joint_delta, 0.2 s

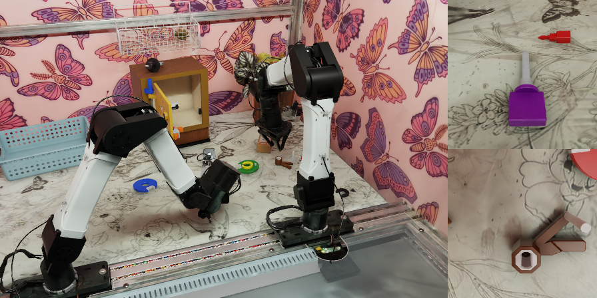R joints 0 99 67 -53 15 68, 324 -341 77, 10 -23 -97, -93 -37 0, 35. L joints -77 123 56 26 -54 -34, 233 -98 36, 89 -25 -39, -27 -96 0, 42. Camera -685 148 715, 82 -26 -51, -30 -95 0

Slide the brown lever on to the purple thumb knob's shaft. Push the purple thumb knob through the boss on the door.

R497506488520503497500 L515508516486515497499
